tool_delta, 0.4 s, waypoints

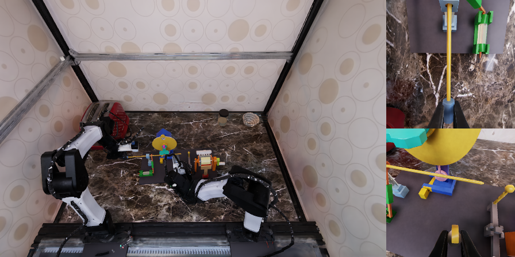R -77 806 397, -26 52 82, 95 0 30, 15. L -350 777 452, 25 97 2, 8 0 -100, 12. Camera 885, 0 77 64, 100 0 0

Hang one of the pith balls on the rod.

R518548558478502514485 L500500500501501500488
